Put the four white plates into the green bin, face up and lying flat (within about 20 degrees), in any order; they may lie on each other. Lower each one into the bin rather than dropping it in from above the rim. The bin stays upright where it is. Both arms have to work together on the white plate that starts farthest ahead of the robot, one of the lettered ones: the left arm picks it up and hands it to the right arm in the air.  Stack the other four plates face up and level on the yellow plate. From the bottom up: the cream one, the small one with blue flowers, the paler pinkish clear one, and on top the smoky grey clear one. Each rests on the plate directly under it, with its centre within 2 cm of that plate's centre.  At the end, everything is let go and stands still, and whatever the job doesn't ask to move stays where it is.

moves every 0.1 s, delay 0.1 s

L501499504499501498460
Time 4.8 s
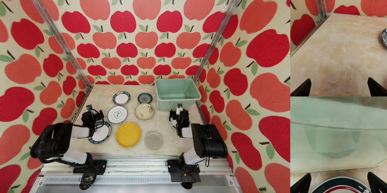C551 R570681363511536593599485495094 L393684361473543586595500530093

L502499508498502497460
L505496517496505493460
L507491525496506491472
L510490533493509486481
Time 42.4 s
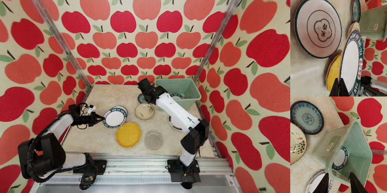C551 R517634365523567571549429551036 L427666337575557534556418514004

R477504465502497497500 L525490531505506500496
R477504466503497497500 L526491530505505499496
R478505465503497497500 L527490530506505499496
R479507465503497497500 L528489529507505499496
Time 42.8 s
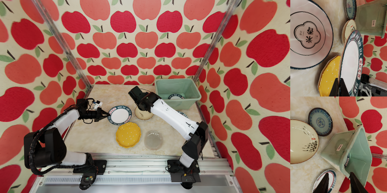C551 R507635354519565574543427553036 L436664343579556527556417509004

R479506466503497497500 L528488530507505499496
R479507467503497497500 L529488530507505499496
R479508468504497497500 L529488530507505499496
R479513468504497496500 L530488529508505499496
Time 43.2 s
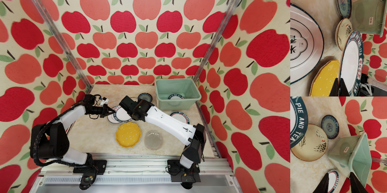C551 R497636343513563577537425555036 L445663350581555521555417505004

R478516469504496495500 L531488528508505499496
R476520472504497495500 L532488528508504499496
R475524476504497494500 L532489528508504499496
R474530483504498493500 L529489527509503499496
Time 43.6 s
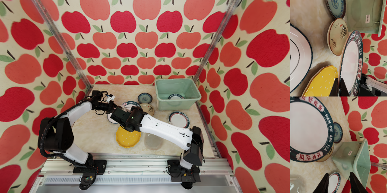C551 R487638333508559580532422554036 L455662355583553515554416500004

R477531488504498493500 L524490525509502499496
R481527493504499494500 L519490522509501499496
R485523497504500496500 L515490520508500499496
R487520499504501497500 L514490519508500499496
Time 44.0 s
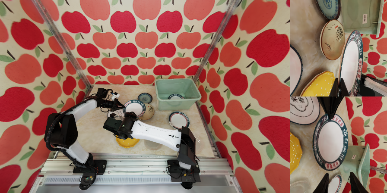C551 R480645330507557582525420554036 L461661358584552513553415497004

R489519500504501497500 L513490518508500500496
R492516500504501497500 L511491516509500500496
R493514501503501497500 L509491515509500500496
R494513501503501498500 L507492514508499500496
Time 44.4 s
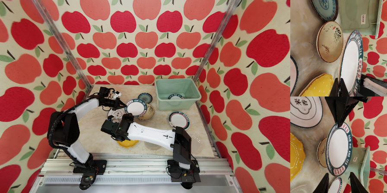C551 R477648330507556583524418553036 L464661359585552512552415496004

R494514501503501497500 L507492515508499500496
R493514500503501497500 L507492515508499500496
R494514500503501497500 L507492514509499500496
R494513500502500497500 L506491514509499500496
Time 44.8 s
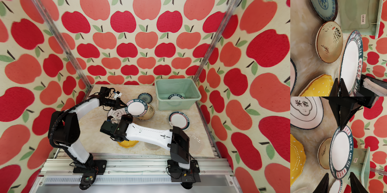C551 R475650330508555583522418552036 L464661360585552511552415496004

R496509501502501498500 L505492513509499500496
R498507500 L504492513509499500496
R498507500502501498500 L504492513508499500496
R498506500502501498500 L503493512508499500496
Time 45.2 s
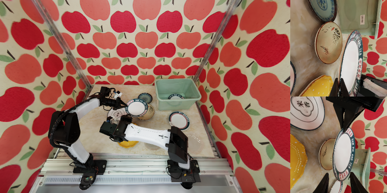C551 R474651330508555583522418552036 L465660360585551512552415495004

R499506500502501498500 L502494510507499500496
R499506500 L500497508505499501496
R499505500 L499499505503499501496
R499503500 L499499503
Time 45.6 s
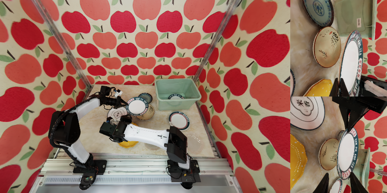C551 R474652330509554584521417551036 L466659363585550515552415491004

hold
hold
hold
hold
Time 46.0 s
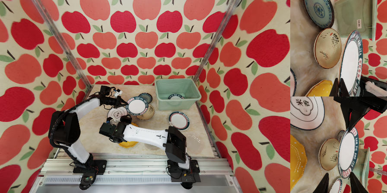C551 R474652330509553584522416550036 L466659363585550516552415490004

hold
R502504505
R504508510501500500500
R507513517
R510516520501499499500
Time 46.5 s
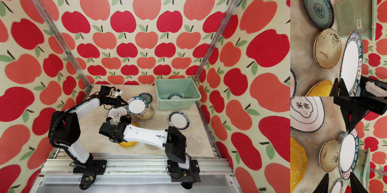C551 R473655331508552585522416550036 L466659363585550516552415490004

R510509519
R508504516
R505498513
R505498512
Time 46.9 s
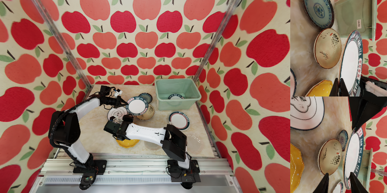C551 R475660336510551585521415548036 L466659363585550516552415490004

R507497511
R506495508
R506496506
R506496506
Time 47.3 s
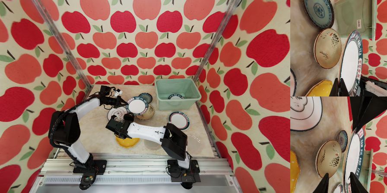C551 R476661339510550586521415547036 L466659363585550516552415490004

R506498507
R506497506
R505496504498498502500
R504495502498498502464
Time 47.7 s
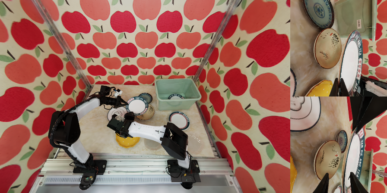C551 R477662341511550586521414547036 L466659363585550516552415490004

R504495500498498502464
R504495500498498502486
R503498498497497501500
R503498498497497501500
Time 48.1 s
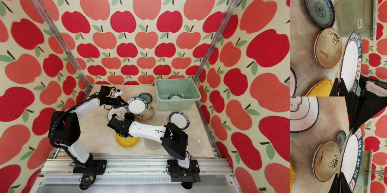C551 R477661342510549586522414546005 L465659363585551516553416491004

R503498498497498501500
R503499499
hold
hold
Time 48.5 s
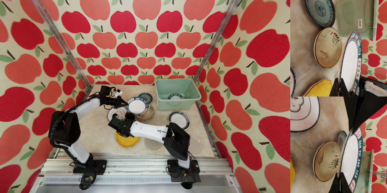C551 R478661342508551586523415548005 L466659363585551515553415493004

hold
hold
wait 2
L501499501502501500536
L500499501502501500536
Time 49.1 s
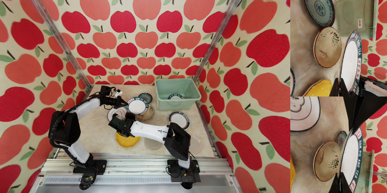C551 R478661341508552585522416550005 L466659363585550515552415490015

L500501500500500500525
R500495503503501500497 L498505499497498501500
R499494503504501501497 L498506498495497502500
R499494503504501501497 L498506498495497502500
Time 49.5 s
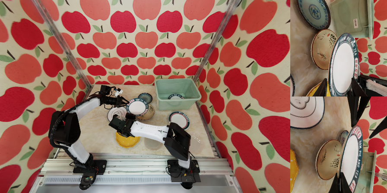C551 R478662341508554584520417552005 L467657363586548516551415485040

R499494503504502501497 L498506498495497502500
R499494503503502501497 L494504498496497502500
R500495502503502501497 L491502499496498502500
R502492503502502501497 L481495500497498502500
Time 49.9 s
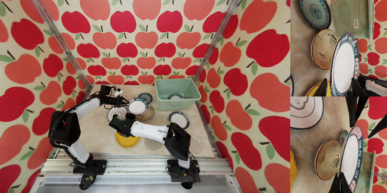C551 R479662341508553585520416550005 L466658363586549515551415489040

R505490505502503500497 L473488502
R510484507501504500497 L469485500500497502500
R516478510500505499497 L471485494501496502500
R522469514500507499497 L469487485501493503500
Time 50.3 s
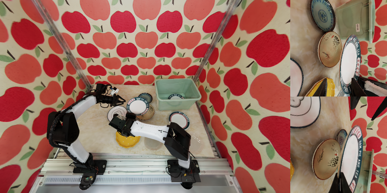C551 R480660343511552585520415549005 L457655365584551520553416492040

R526462516500508498497 L465484481502490503500
R530460518500509497497 L460486479502487504500
R532463518499509497497 L458489481501486505500
R534469518498510496497 L459493482500485505500
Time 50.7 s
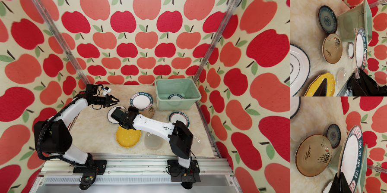C551 R487649349518551584524415546005 L446647360580551532555417493040

R536473519497510496497 L459495482499484505500
R537477520496510496497 L459496481499483505500
R538482521495511496497 L459496480499483505500
R538488521494511497497 L459496480499482505500
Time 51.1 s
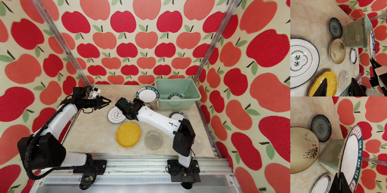C551 R499639357529551581529415544005 L432642355571552547559419500040

R536494521492510497497 L460497479499482505500
R535504521491510497497 L460498479499482505500
R533511522489510497497 L460498479499481504500
R532517521488510498497 L460499478500481504500
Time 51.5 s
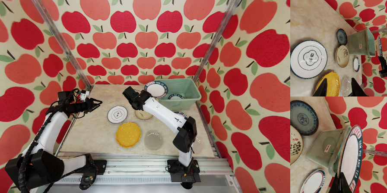C551 R512632365540552576534415540005 L420637349558552562562422508040

R531518521487509500497 L460500478500480504500
R532519520488509501497 L461499477500480504500
R532519520488509502497 L461498478500480504500
R532521520488509503497 L461499478500480504500
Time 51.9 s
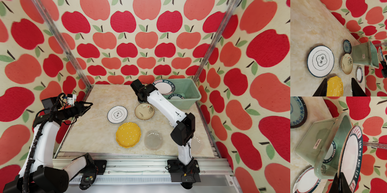C551 R524633373549556567540417540005 L407633342541551576563424517040

R531523520488509503497 L461500477500480503500
R531526518488509503497 L466502480499482502500
R531527518488509504497 L472503483499484502500
R531528517488509504497 L480505487499488501500
